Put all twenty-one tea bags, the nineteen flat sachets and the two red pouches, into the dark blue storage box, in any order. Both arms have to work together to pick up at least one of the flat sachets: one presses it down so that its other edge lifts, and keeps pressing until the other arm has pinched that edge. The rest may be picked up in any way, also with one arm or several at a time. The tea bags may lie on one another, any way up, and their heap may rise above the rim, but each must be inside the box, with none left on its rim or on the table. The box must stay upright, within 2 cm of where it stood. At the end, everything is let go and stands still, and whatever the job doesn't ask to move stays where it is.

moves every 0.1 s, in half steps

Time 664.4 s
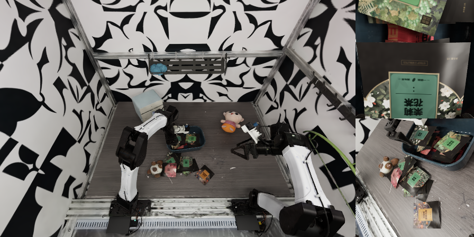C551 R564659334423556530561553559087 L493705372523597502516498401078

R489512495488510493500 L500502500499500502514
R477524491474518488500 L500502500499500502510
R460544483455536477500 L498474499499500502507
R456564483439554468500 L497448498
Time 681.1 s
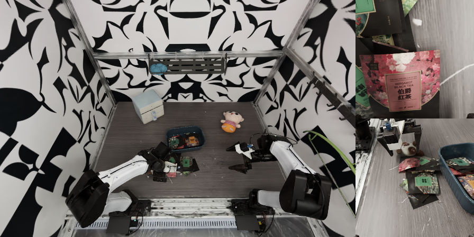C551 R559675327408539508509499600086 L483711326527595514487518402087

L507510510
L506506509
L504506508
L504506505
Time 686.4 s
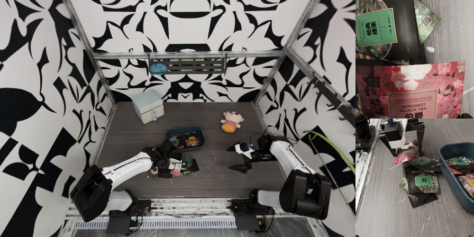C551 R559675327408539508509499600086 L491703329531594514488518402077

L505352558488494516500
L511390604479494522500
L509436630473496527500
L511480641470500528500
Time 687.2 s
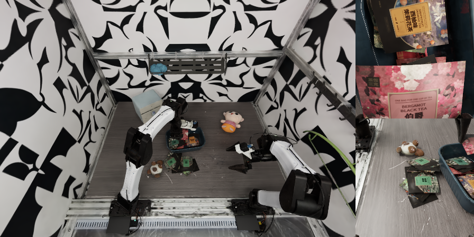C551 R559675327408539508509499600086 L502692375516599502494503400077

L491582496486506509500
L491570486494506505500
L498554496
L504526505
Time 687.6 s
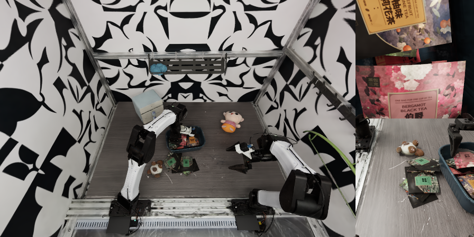C551 R559675327408539508509499600086 L500705373513599496492497400077

L506504509
L504496505
L502494501
L500494497
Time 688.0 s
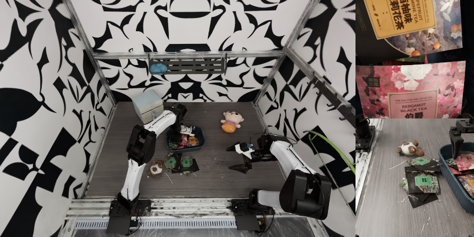C551 R559675327408539508509499600086 L500705374514599498492499400077

L499494494
L499494494
L499494494
L498494496
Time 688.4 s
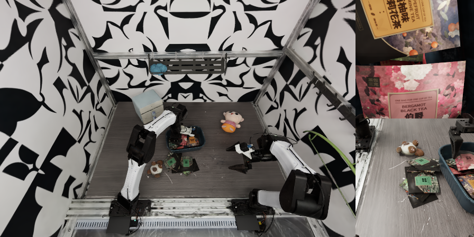C551 R559675327408539508509499600086 L500705374513599497491498400077

L500494497
L500494500
L502494501
L502494504
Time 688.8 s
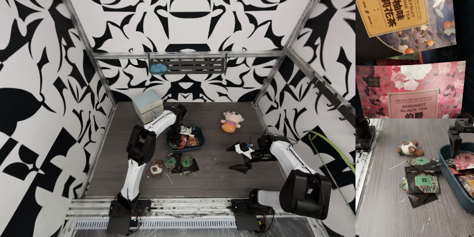C551 R559675327408539508509499600086 L500705373513599496491497400077

L502494504
L502494504
hold
hold
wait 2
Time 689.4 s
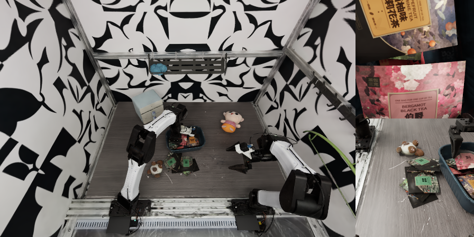C551 R559675327408539508509499600086 L500705373513599497491498400077

L499498502500498500514
L499498502500498500511
L500500500500498500507
hold
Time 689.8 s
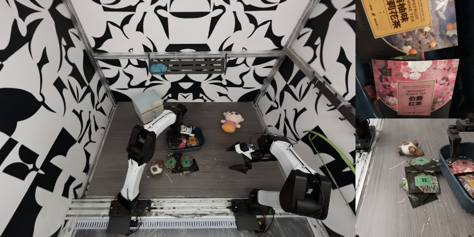C551 R559675327408539508509499600086 L500704374513599497491498400087

hold
hold
L497464498
L496428495
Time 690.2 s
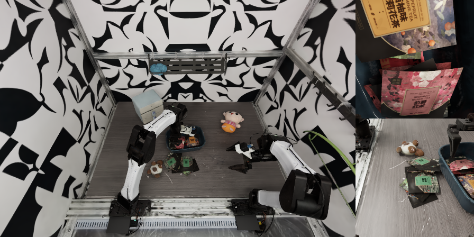C551 R559675327408539508509499600086 L500703374513599497491498400087

L480414446500474500500
L459422393499450502500
L433444337495424504500
L436452327499412502500
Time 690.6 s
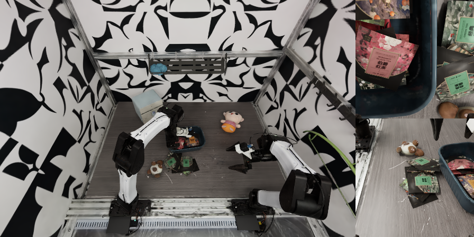C551 R559675327408539508509499600086 L494692360512599498509497400087

L454468363504418498500
L464482400504426498500
L481498454503448500500
L492510484502468501500
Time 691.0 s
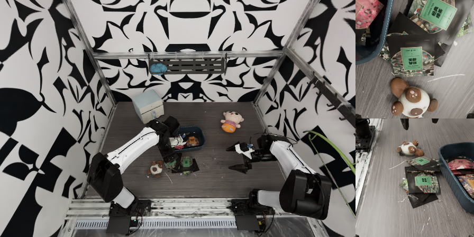C551 R559675327408539508509499600086 L486685339513599504543498410087

L499514502500482503500
L500514503500490503500
L499512502
L500512500
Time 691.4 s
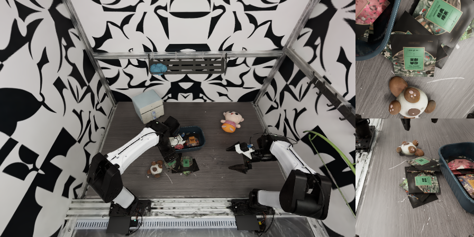C551 R559675327408539508509499600086 L486686339512599505548498412087

L500512500
L500508500
L499504502
L499504502
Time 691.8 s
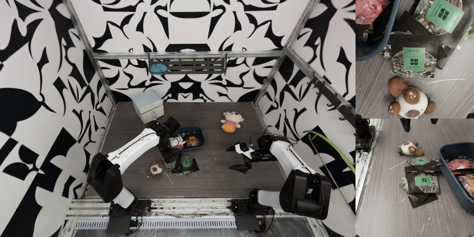C551 R559675327408539508509499600086 L486687339512599505548499413087

L500504500
hold
hold
hold
hold
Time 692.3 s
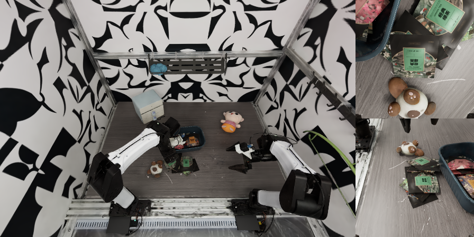C551 R559675327408539508509499600086 L486687339512599505548499413087

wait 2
L499524502501502491500
L496548502503502485500
L496578505506502475500
L502582514513502462500
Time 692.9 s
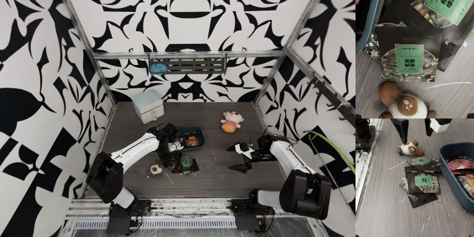C551 R559675327408539508509499600086 L484697337512599502548496413087

L514564525519502457500
L524544532521504458500
L534518535520508465500
L536504532517508473500
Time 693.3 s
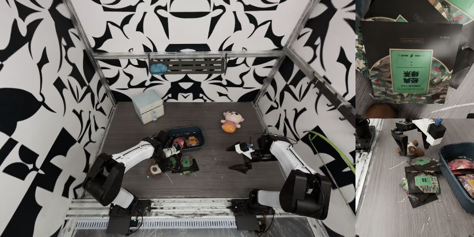C551 R559675327408539508509499600086 L483711336525597505549492413087

L532496524514508481500
L525500513511506485500
L517500507505506489500
L512498504504504491500
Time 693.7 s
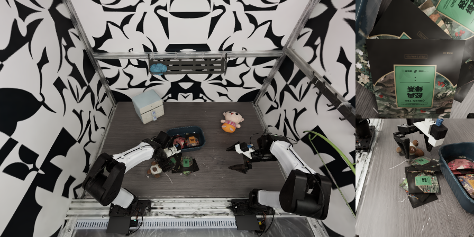C551 R559675327408539508509499600086 L484712338529595508548493412087

L512492507503504492500
L512494504501504491500
L510494503500504493500
L510494503500504493500
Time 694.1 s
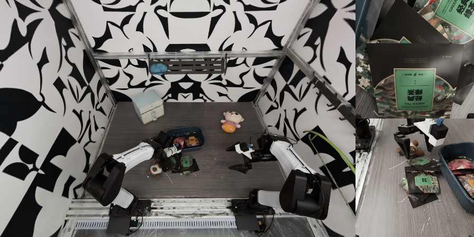C551 R559675327408539508509499600086 L485711339530595509547493412087

L509494501502504494500
L506494502
L503496502
hold
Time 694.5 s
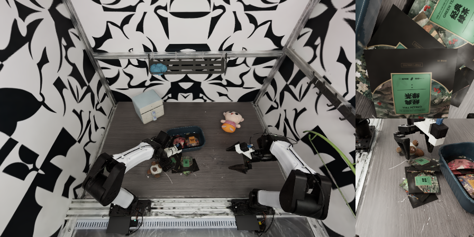C551 R559675327408539508509499600086 L486711339532594508545492411087

hold
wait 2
L498504503
L495508506
L495514504
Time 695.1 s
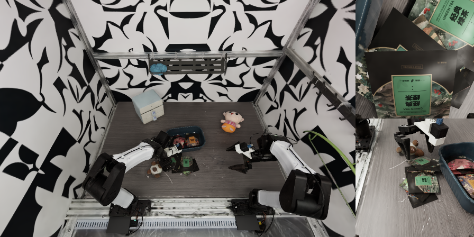C551 R559675327408539508509499600086 L487711339533594509545493411087

L495520504
L494524501
L497524500
L497524500
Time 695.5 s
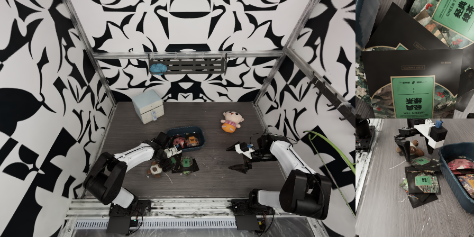C551 R559675327408539508509499600086 L486714339533594509544493411087

L497522500
L499522502
L497522500
L497522500
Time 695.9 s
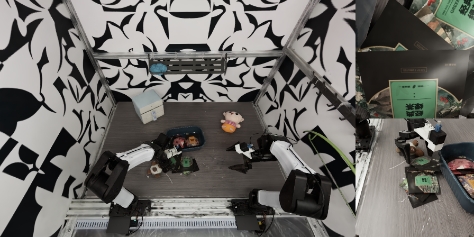C551 R559675327408539508509499600086 L486716339533594509544493411087

L497522500
L497522500
L497522498
L494522495
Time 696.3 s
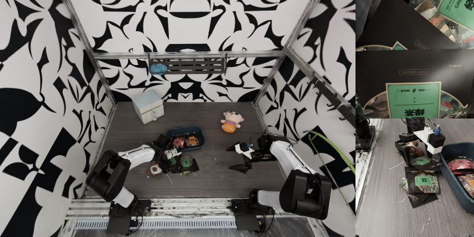C551 R559675327408539508509499600086 L486718339533594509544493411087

L493522492
L495518496
L496512499
L497508500497498500495
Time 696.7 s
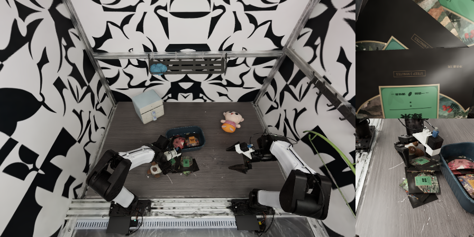C551 R559675327408539508509499600086 L486720338533594509544493411086

L497508500497498500495
L497508500496498502495
L496508499496498502495
L496506499496498502495
